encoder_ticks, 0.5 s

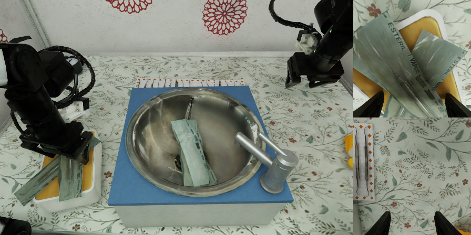R joints 0 105 85 -53 -1 0, 417 -308 120, 33 -1 -94, -1 -100 1, 59. L joints -8 78 50 -63 0 3, 202 275 76, -2 0 -100, -21 -98 0, 79. Camera -71 13 486, 70 3 -72, 3 -100 -2
2043,3245,3018,1443,2035,2044,59,1957,2938,2616,1328,2050,2087,79

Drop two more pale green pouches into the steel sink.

2043,3245,3018,1443,2035,2044,60,1958,2939,2613,1338,2050,2087,80
